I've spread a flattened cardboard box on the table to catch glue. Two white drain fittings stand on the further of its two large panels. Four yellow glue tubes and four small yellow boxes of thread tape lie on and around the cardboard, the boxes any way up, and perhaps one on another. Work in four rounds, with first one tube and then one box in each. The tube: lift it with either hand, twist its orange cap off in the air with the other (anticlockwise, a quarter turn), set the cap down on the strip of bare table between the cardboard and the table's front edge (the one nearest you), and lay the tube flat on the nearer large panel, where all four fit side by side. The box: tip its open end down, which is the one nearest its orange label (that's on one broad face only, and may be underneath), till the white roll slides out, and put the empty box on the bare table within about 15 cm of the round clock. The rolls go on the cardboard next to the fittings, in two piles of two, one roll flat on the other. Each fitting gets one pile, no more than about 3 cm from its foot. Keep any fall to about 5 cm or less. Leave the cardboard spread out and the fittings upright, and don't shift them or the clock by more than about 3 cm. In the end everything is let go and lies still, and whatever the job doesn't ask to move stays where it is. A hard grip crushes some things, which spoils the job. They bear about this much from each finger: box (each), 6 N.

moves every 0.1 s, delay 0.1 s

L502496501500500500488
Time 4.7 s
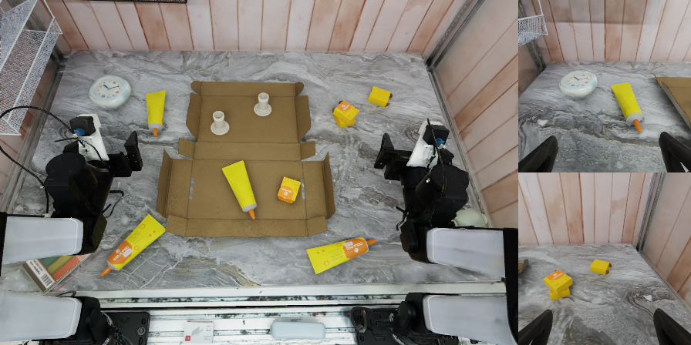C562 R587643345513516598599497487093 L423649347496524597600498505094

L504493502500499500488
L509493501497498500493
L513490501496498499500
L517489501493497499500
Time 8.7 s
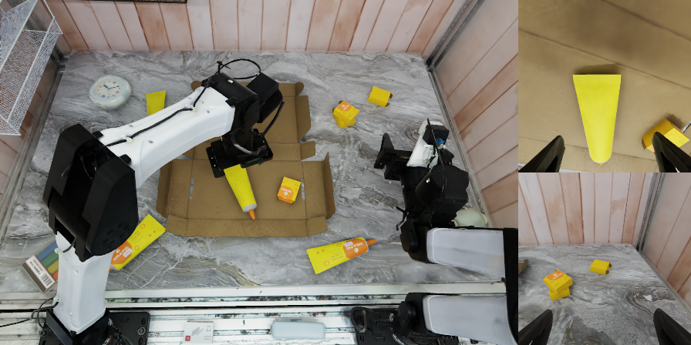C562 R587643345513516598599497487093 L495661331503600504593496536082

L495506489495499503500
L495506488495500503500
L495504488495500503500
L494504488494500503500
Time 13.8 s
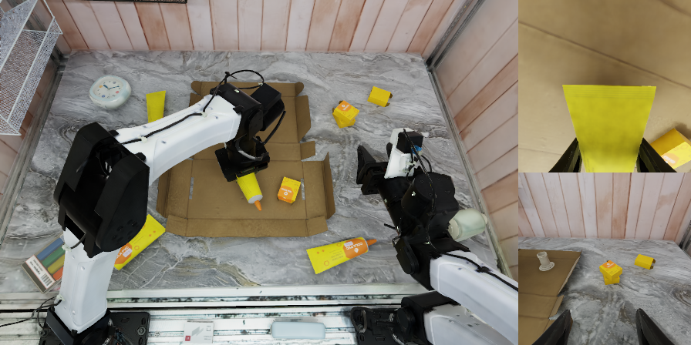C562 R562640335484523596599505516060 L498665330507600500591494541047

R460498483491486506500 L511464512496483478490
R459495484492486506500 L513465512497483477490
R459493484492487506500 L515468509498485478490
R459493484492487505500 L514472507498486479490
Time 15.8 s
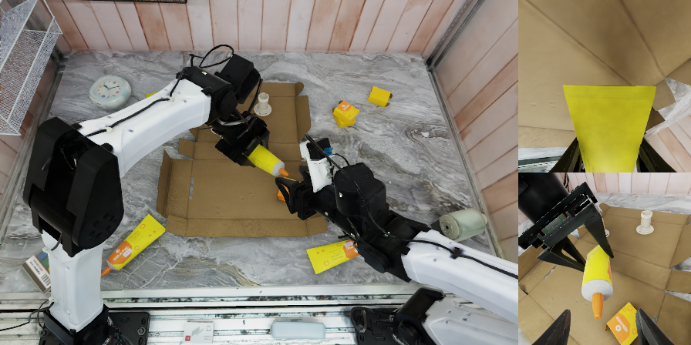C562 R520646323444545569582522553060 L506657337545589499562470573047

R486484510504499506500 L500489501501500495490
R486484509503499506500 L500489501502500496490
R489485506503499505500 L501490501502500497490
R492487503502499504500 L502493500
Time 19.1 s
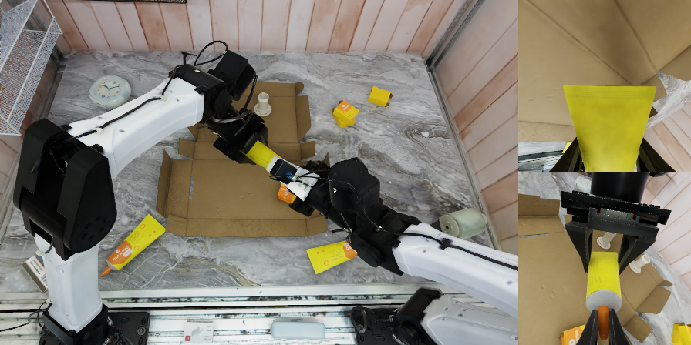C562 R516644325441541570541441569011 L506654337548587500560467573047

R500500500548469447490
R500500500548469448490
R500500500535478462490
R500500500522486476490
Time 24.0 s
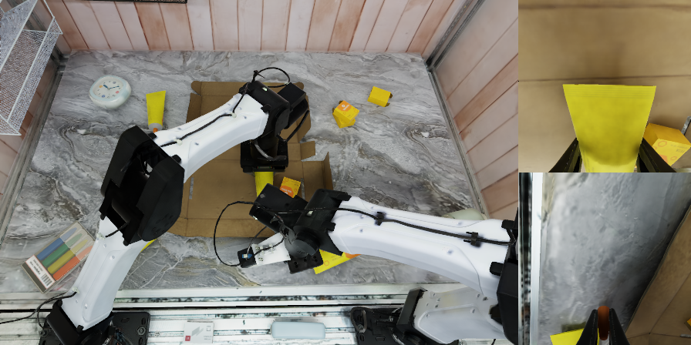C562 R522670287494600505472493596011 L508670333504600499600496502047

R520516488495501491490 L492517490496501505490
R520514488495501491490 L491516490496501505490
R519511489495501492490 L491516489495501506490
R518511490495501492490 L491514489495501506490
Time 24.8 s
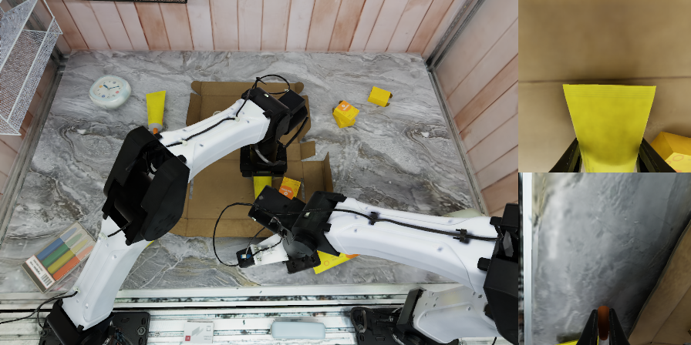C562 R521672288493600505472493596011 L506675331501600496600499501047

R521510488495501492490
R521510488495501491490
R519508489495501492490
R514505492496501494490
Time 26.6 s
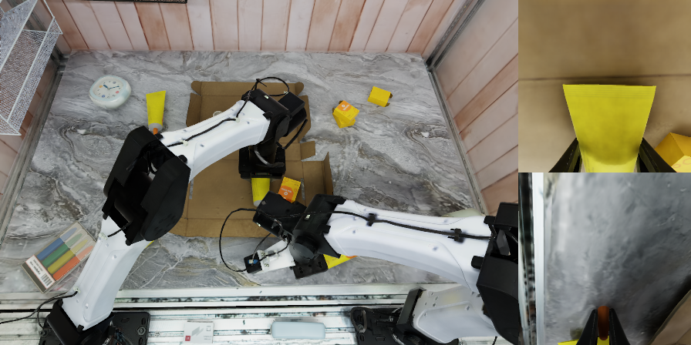C562 R527675284500600501473499596015 L506675331500600496600500501053

R499499501500500500519 L501499501500500500517
hold
L501499501
L502499501
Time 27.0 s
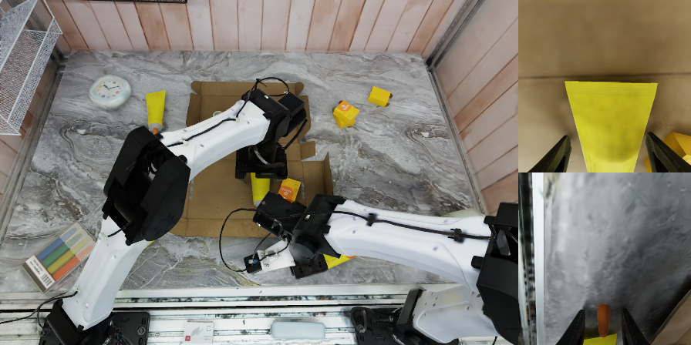C562 R527675284501600501473500596034 L506674331500600496600500501070

hold
hold
R495492503501500502500
R493484505502500504500
R494477504502500503500
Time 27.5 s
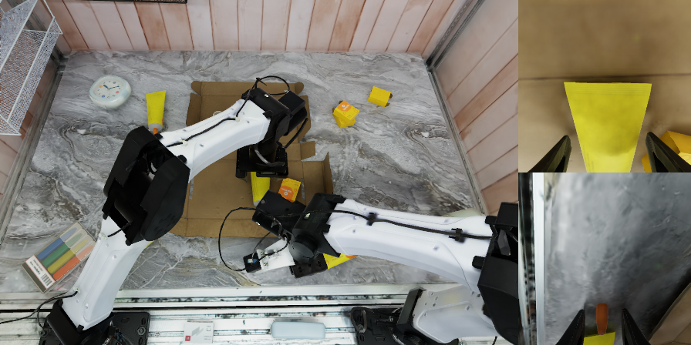C562 R526673285500600501473499596034 L506674331500600497600500501070

R497473502502500503500
R501469500501501502500
R506468499501503502500
R513473499499508502500
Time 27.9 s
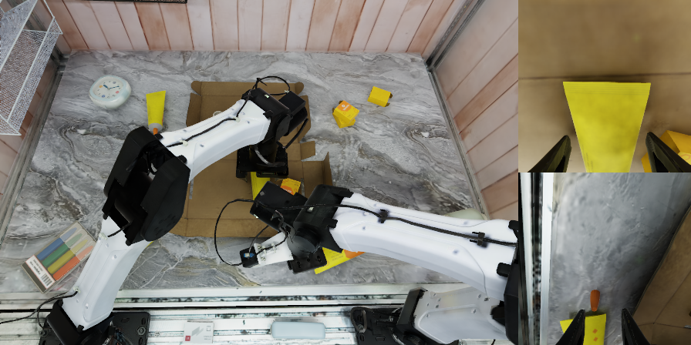C562 R524665286497600503473497596034 L506674331500600497600500500070

R519479499498512502500
R525486499497518504500
R526490498496522505500
R527493498497524507500
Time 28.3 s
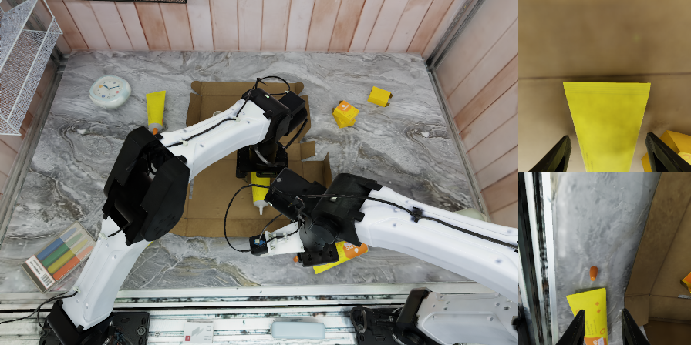C562 R531659288494600504489496599034 L506674331500600496600500500070

R526495498497525507500
R523495499497525508500 L501493502500500499500
R522494500498526509500 L502485504501500498500
R521495500499526509500 L502476503
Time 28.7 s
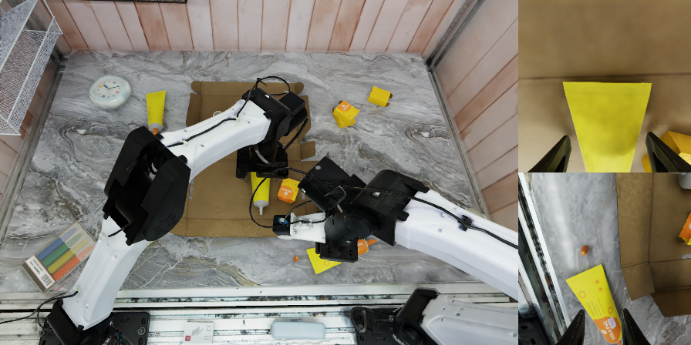C562 R538657289489599505513496599034 L506674331500600497600500500070

R521495500500526510500 L501470502502500498500
R520495501500525510500 L500466499
R519495502500525509500 L500462497502501499500
R518495502501525509500 L505467493505505499495
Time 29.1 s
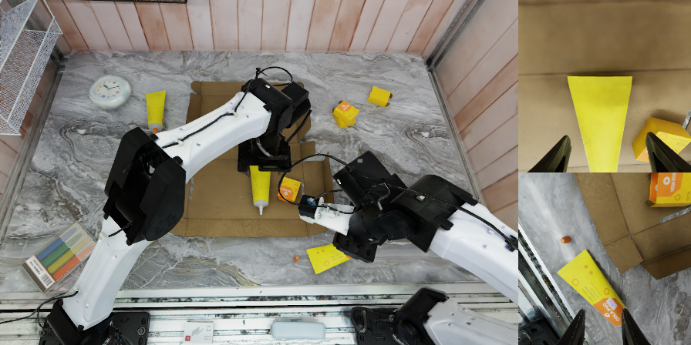C562 R546654291483598512540496592034 L508667333502600498600498500070

R518495503502525509500 L509475489507508500495
R519495503503526509500 L516479486511513499500
R519495504503526509500 L522478487515516498500
R518495505504525508500 L524478492517516496500
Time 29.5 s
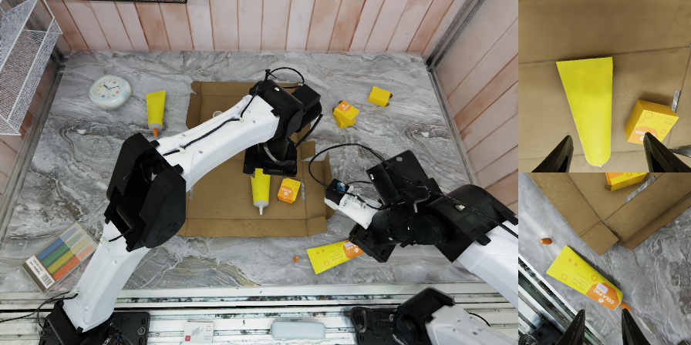C562 R553651293481596520564497577034 L511664328499600502600501491066

R519496506504525508500 L524477498517515494500
R519495507505525507500 L520481503516512494500
R519495508507526507500 L517483505514510494500
R517495509507524506500 L514485506513508494500
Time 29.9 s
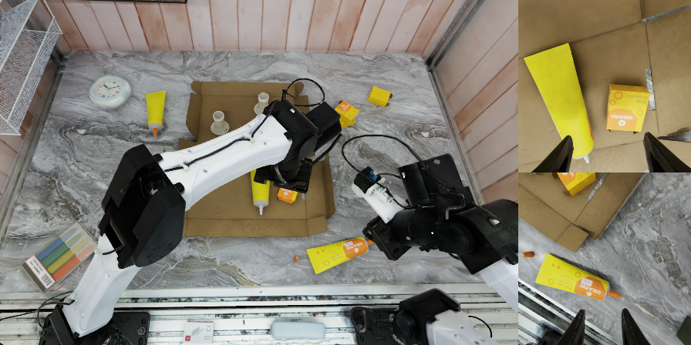C562 R561648295482594530582498557034 L517663324502599512597501476066

R517495511508524505500 L514485506512507494500
R516495512508521504500 L512485505511506494500
R515496512507519503500 L512484506510506494500
R512497511507516503500 L510485506509505494500
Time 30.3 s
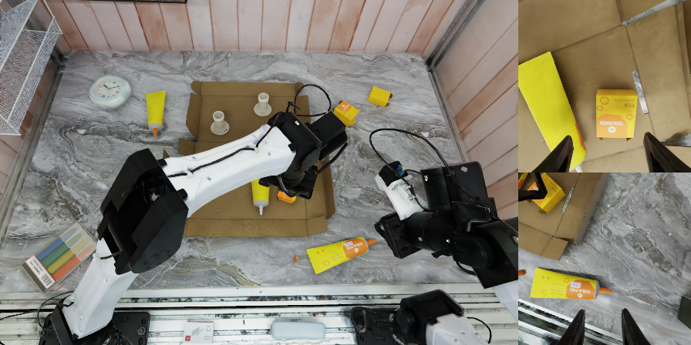C562 R567645296486591540594499535034 L521666323504598518595502469066

R510497511508514503500 L509486507508504494500
R509496511508512502500 L507489506507503495500
R508496511508511502500 L505491506506502495500
R505497511507508501500 L504490506505501495500
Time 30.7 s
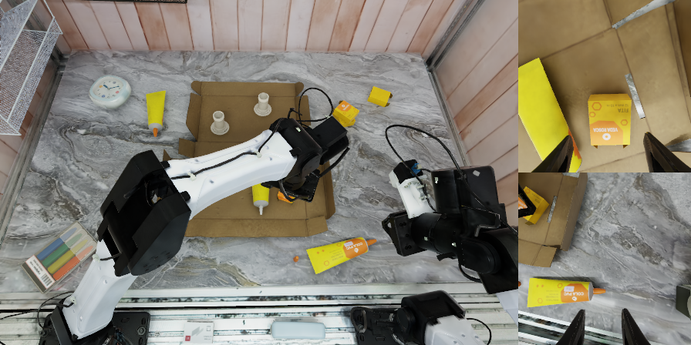C562 R570644297490589544597500523034 L522667323506598520594502466066

R505496512507508501500 L503491505504501496500
R506496512507509501500 L503490505504500497500
R507496512508509501500 L503490505504500497500
R507495512508509501500 L502490504504500497500
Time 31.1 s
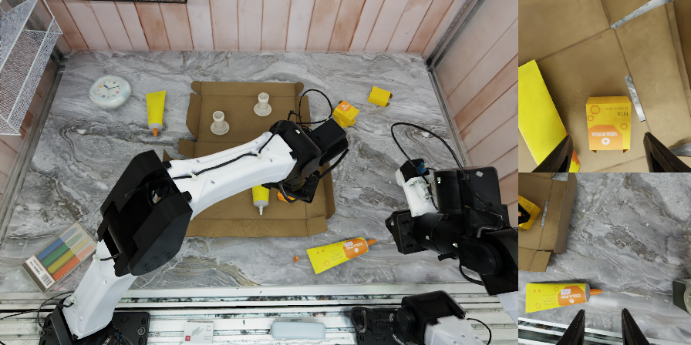C562 R571644297493589545599499517034 L522668323506598520594502466066

R504497512507506501500 L502490504504500497500
R502501511505504501500 L502490504503500497500
R501501511504503501500 L502490504503500497500
R500501510504502501500 L502491504503500497500
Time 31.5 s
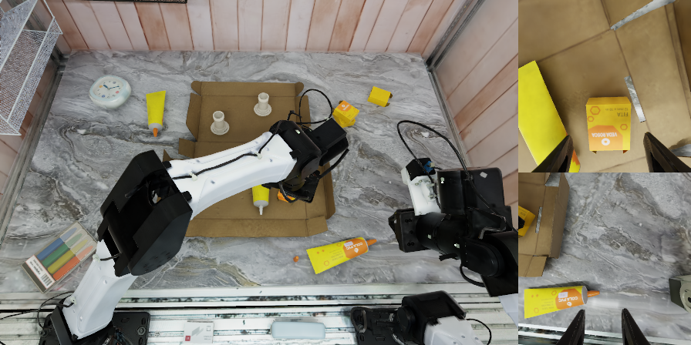C562 R572644297494589546599500513034 L522668324506598521594501466066

R500500510505502501500 L502491503503500497500
R499499510505501501500 L501490503503500498500
R499499510505501501500 L501490503503500498500
R499499510505501501500 L502491502
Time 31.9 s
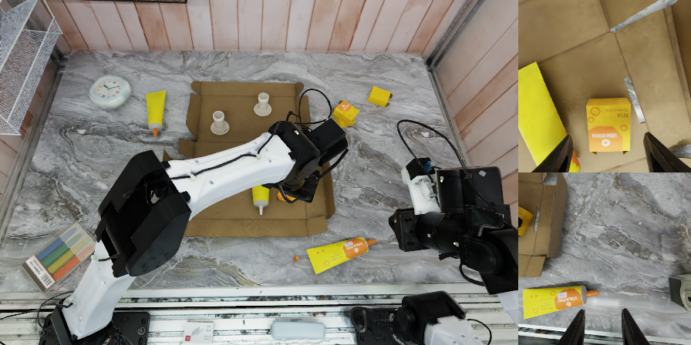C562 R573644298495589546599500512034 L522667324508597523594501466066

R499499509505501501500 L501496501
R500499507504501500500
R500498504503501500500 L499503499
R500498502 L499503499
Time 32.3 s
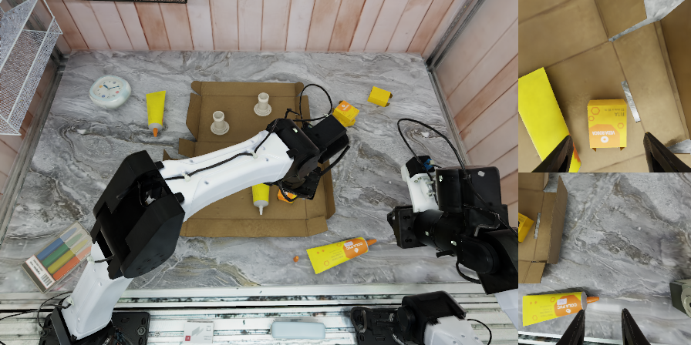C562 R572644300495587549599500511034 L523665325509597524594500466066

L500502499
hold
hold
hold
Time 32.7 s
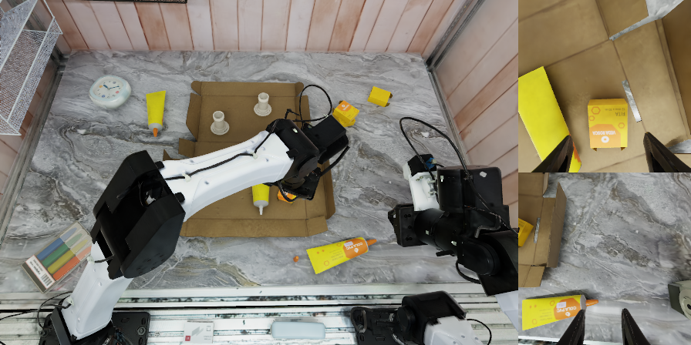C562 R573644300495586550599500510034 L523666325509597524594500466066

hold
L500506500
L500511500499500501500
L500515501
L500519501499499501500
L500522501
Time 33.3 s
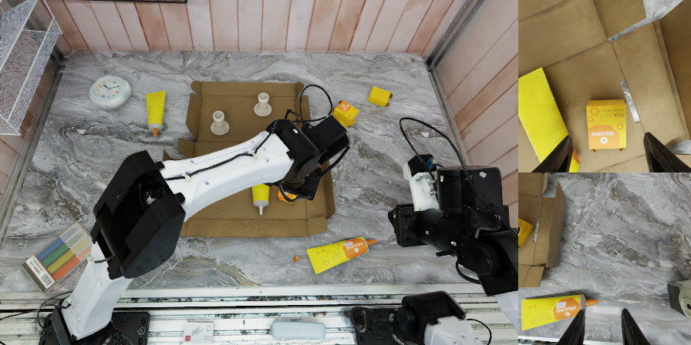C562 R573644300495586550599499510034 L523666325509597524594500466066

L499523501
L500524501
L499525501498499502500
L499526501498499502500
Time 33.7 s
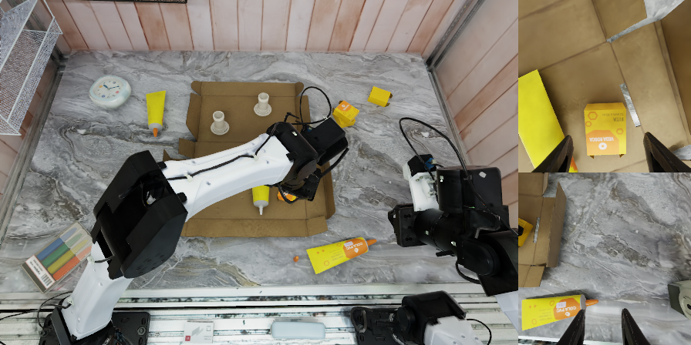C562 R573644300495586550599499510034 L524667325510596525594499466066

L498527500497499502500
L498525500497499502500
L498523500498499502500
L498520500498499502500
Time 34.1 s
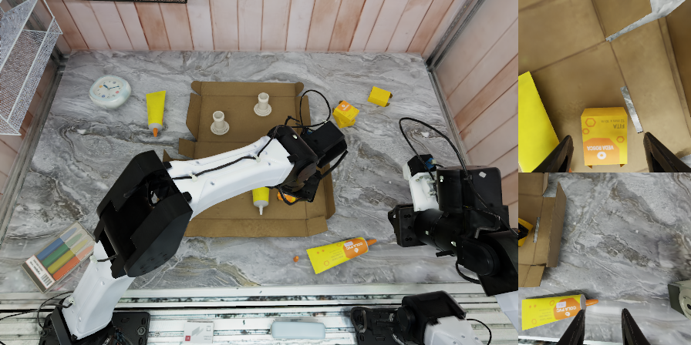C562 R573644300495587550599499510034 L524670325510596525594499466066

L497519500498499502500
L497518500498499502480
L497518500498499502480
L497516500498499502489
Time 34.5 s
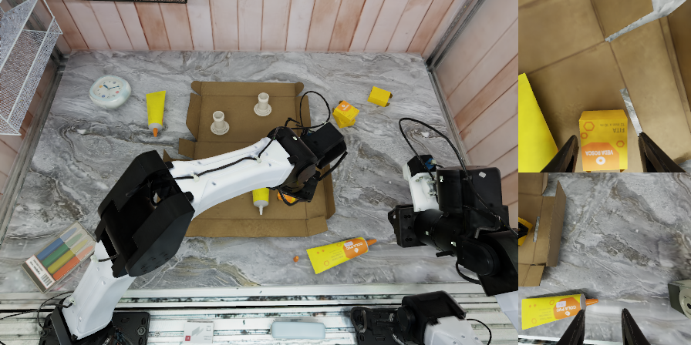C562 R573644300495587550599499510034 L524671326510596525594499466051

L498510500
L499503500
hold
hold
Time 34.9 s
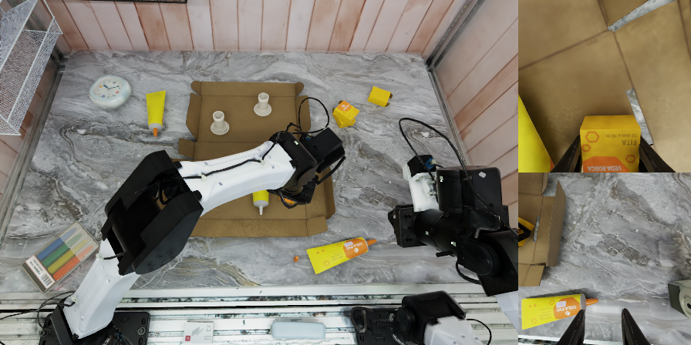C562 R573644300495587550599499510034 L524675325508597524594501466046

L500498500
L500498500
L501498499
L501498499
L500498499
L500498500
L500498500
L501498500
L501498500
L501498500
L500498500
L500498500
L500498500500500500495
L501498500500500500495
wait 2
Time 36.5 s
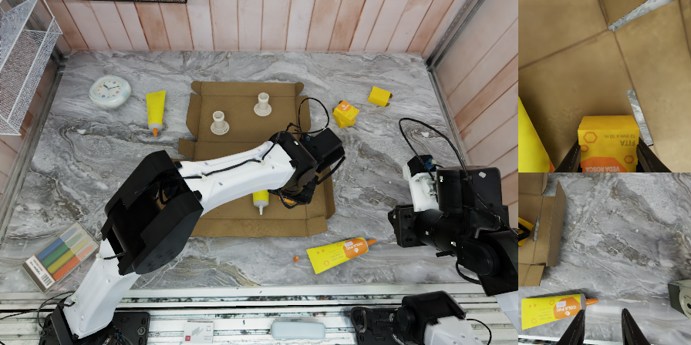C562 R573644300495587550599499510034 L524675325508597524594500466042

L500498500
hold
hold
L500498500
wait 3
L501498501
L501498501
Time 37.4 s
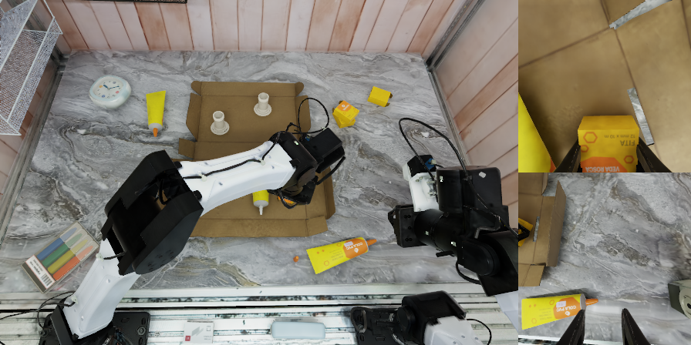C562 R573644300495587550599499510034 L523675325507597523594501466042

L502498501
L502499502
L502499502
L502499502
L502499501
L502499501
hold
L501499502
L503494502499500499500
L505488503
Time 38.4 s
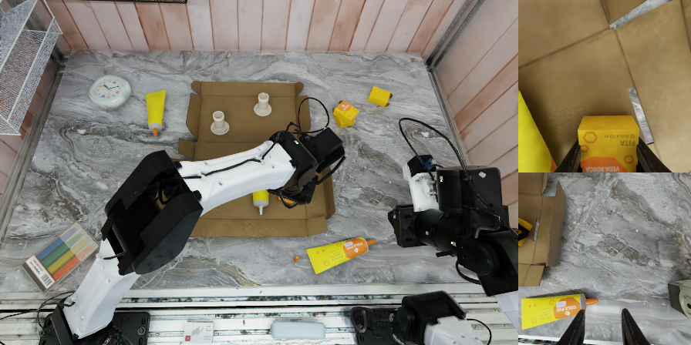C562 R573644300495587550599499510034 L523675325508597523594501466042

L504484501496500500500
L498488497492500503500
L489492495488499506500
L481497495485497508500
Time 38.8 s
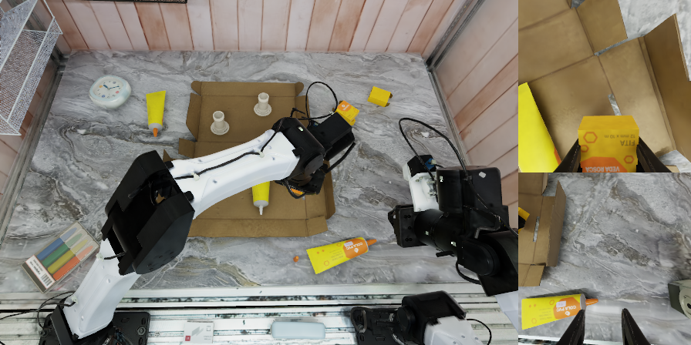C562 R573644300495587550599499510034 L528665327513596524594496466042

L471501498485492509500
L463501500486489509500
L457500502488484508500
L454498505490481506500
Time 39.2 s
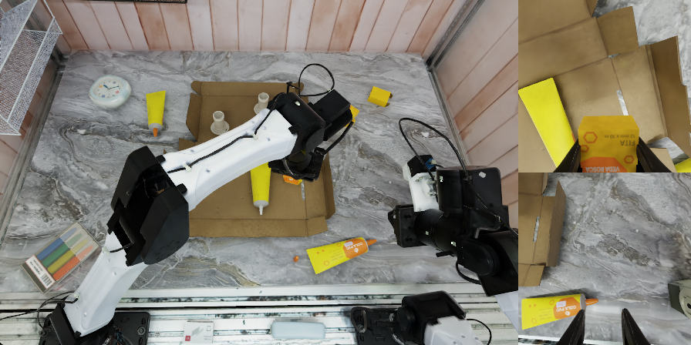C562 R573644300495587550599499510034 L522658330509598517597496475042

L453498508492479505500
L452496510494477504500
L453494510495476503500
L453493510495476503500
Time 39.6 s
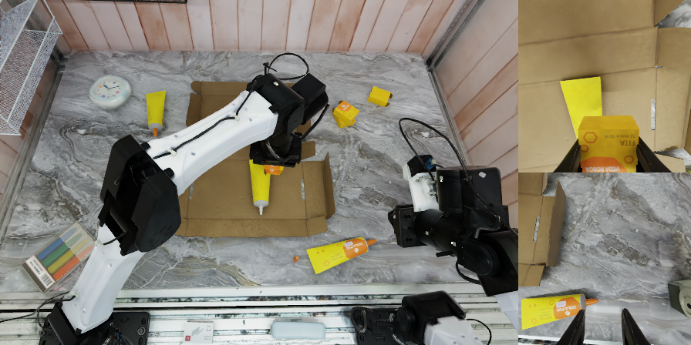C562 R573644300495587550599499510034 L510658336503599513600497497042

L454495511496476503500
L454498512496476503500
L454501512496476503500
L454504511495475503500
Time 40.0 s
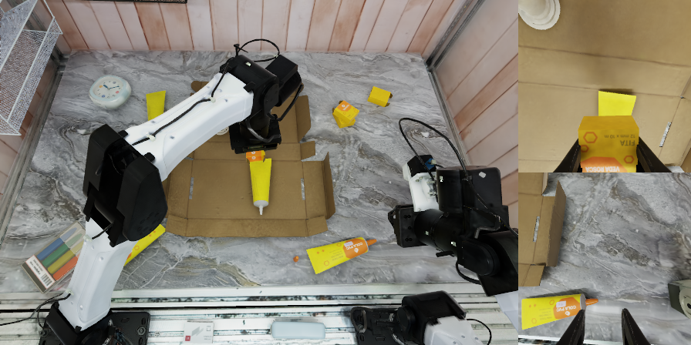C562 R573644300495587550599499510034 L501656342501599513598497518042

L454510511495475503500
L455516511494476504500
L458518510494477503500
L462520511495479503500
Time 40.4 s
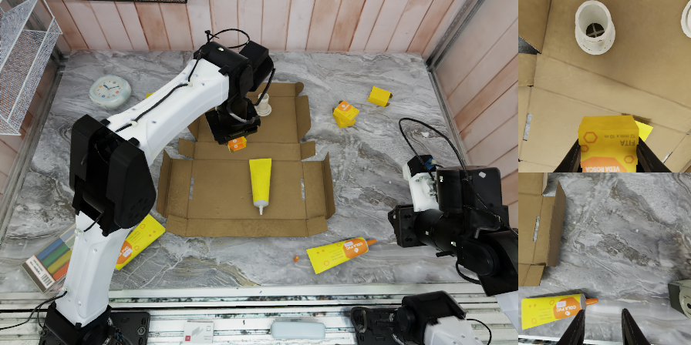C562 R573644300495587550599499510034 L488657350499599512590496544042

L468524507495482503500
L472528504494484503500
L477532501494488504500
L480534499495490505500
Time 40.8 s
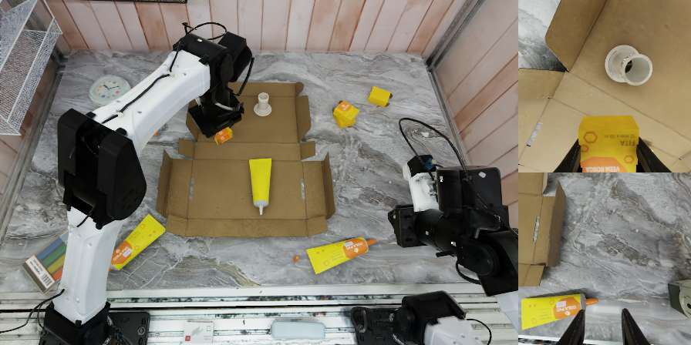C562 R573644300495587550599499510034 L480658355498599512581495558042

L483531498496492506500
L485527498498493506500
L486523498500495507500
L486522498500496507500
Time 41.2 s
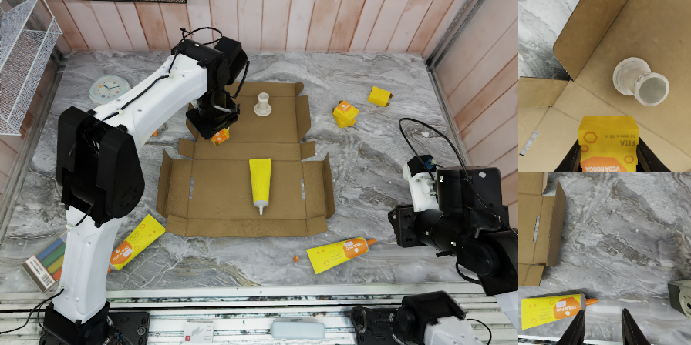C562 R573644300495587550599499510034 L479662356496599513578495562042

L488519497501497508500
L490515498503497508500
L491515496504498509500
L491514496506498510500
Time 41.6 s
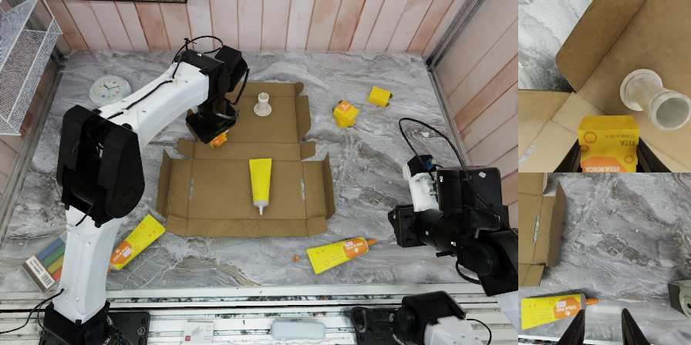C562 R573644300495587550599499510034 L476667357491598515576497565042

L494508496507499509500
L496502498507499508500
L495500499505499506500
L493502498502499506500
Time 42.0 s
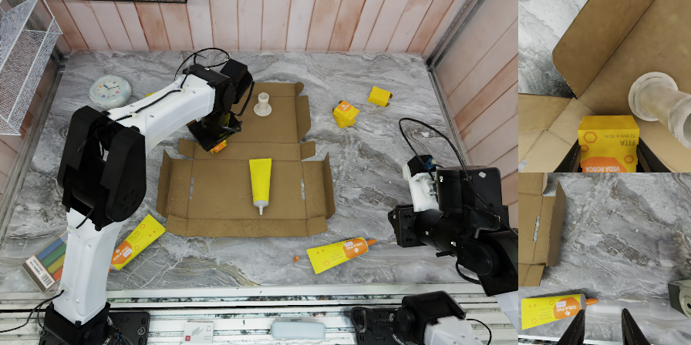C562 R573644300495587550599499510034 L476671356485597520576498565042

L491507494499499505500
L491508492498499505500
L492508492498500505500
L492507492498500505500
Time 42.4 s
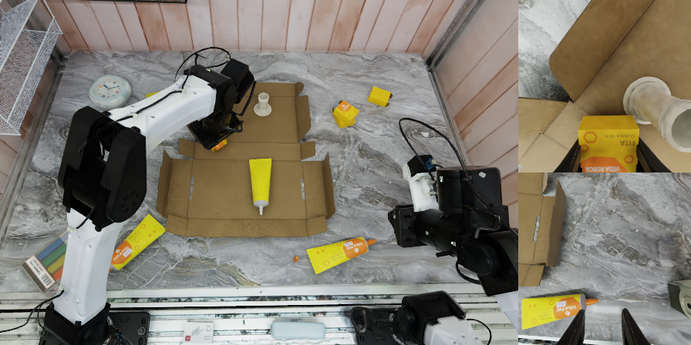C562 R573644300495587550599499510034 L476671357484596523576497565042

L492507492498500505500
L492507491497500505500
L493507491497500505500
L494505492497500504500
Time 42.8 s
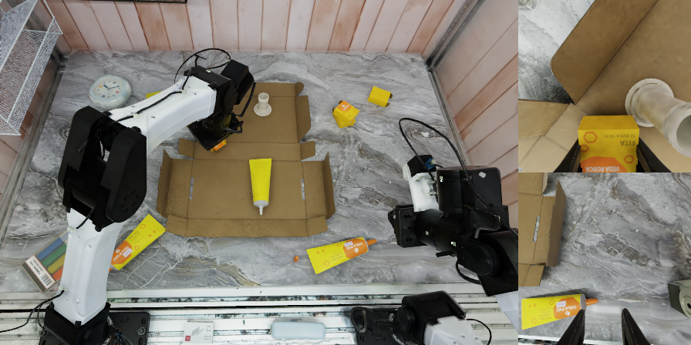C562 R573644300495587550599499510034 L475671357482596523576498565042

L496504494498500503500
L497503495
L498502496
L499500498
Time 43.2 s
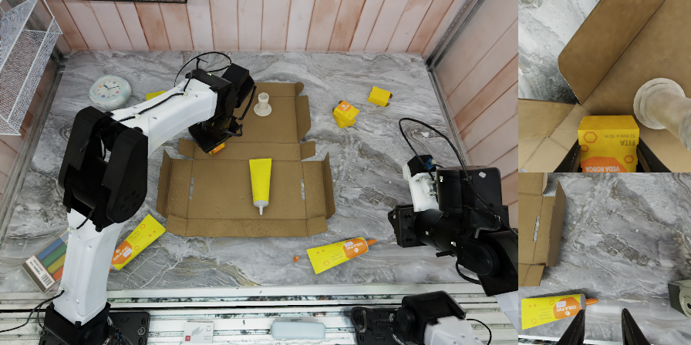C562 R573644300495587550599499510034 L475672356480596522576501565042

hold
hold
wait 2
L501498501504500503500
L501497501508500506500
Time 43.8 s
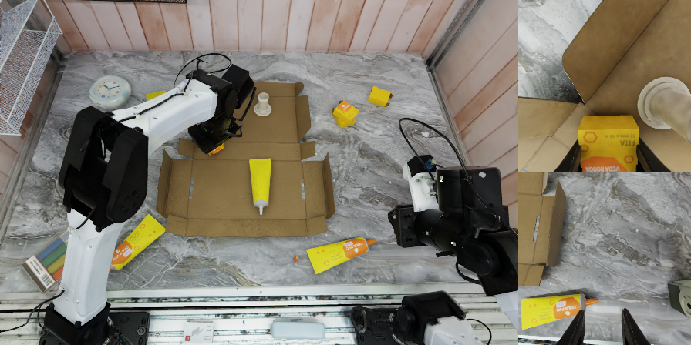C562 R573644300495587550599499510034 L474673355479595522576502565042

L501497501512500509500
L502494503515500510500
L502491507517499510500
L500491508517499511500
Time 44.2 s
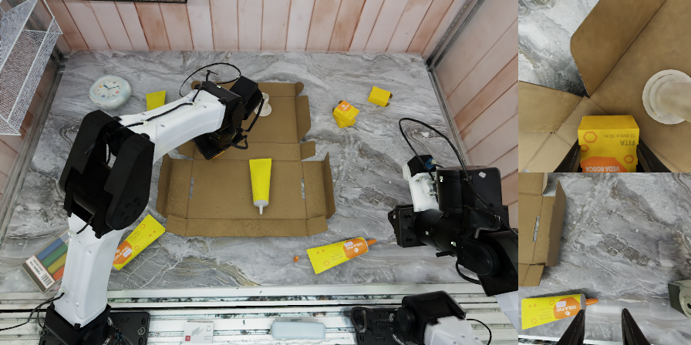C562 R573644300495587550599499510034 L475673353471591529576504564042

L499490508517499511500
L499490508517499511500
L498490508517498511500
L498490508518498511500
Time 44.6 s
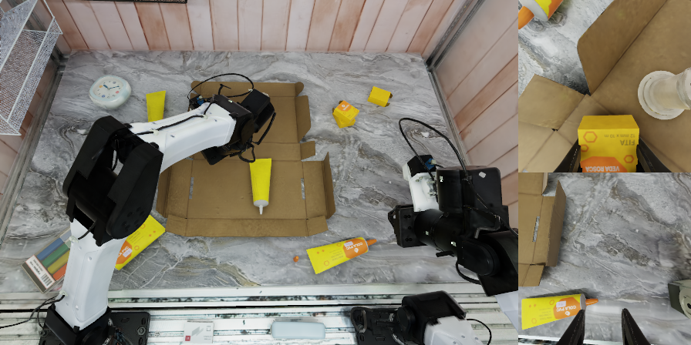C562 R573644300495587550599499510034 L475672353460581542577505564042

L498490508518498512500
L498491507518499512500
L496490510514499508500
L494490511510498505500
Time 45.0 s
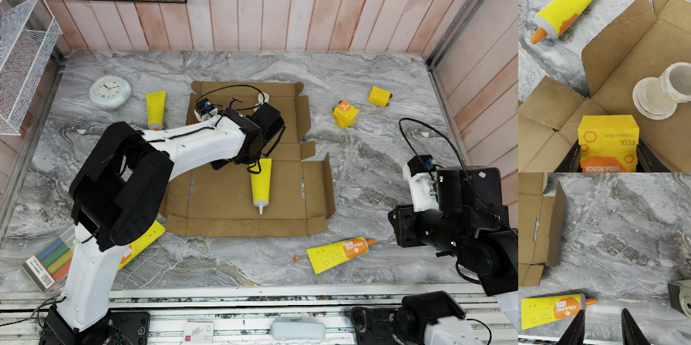C562 R573644300495587550599499510034 L475671353452570553577504564042

L493485518508498501500
L492480522507499499500
L489477525506499499500
L487473526506499499500
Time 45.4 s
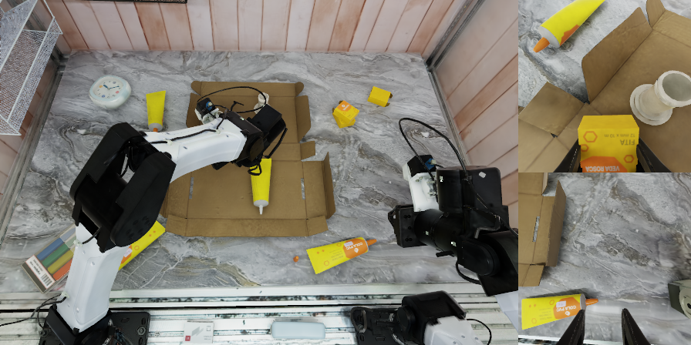C562 R573644300495587550599499510034 L474669356451568555576503565042

L486467523505500499500
L486462519504500500500
L485463518504501500500
L483466518503500500500
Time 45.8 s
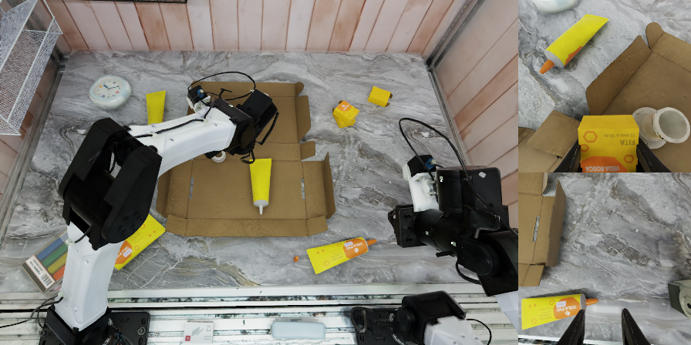C562 R573644300495587550599499510034 L471664360451567556576501565042

L481475515
L482482513
L484487511
L486489509501501500500
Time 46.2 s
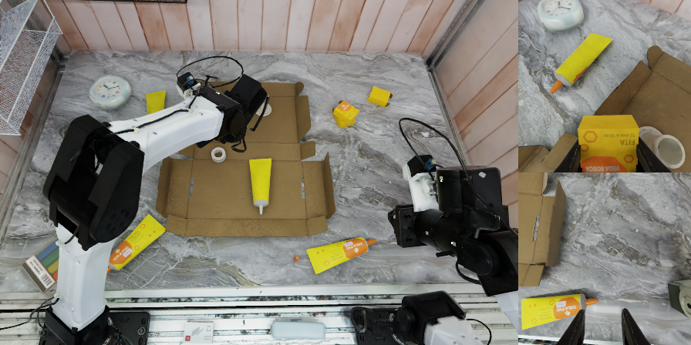C562 R573644300495587550599499510034 L466658363450566556575501566042

L488491508
L489493508
L490493508
L490492508
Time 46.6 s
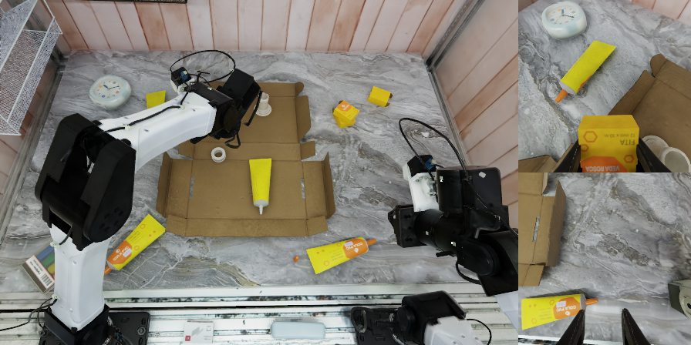C562 R573644300495587550599499510034 L463657364449566555575503566042

L490491508
L491491509
L493493508
L495495507
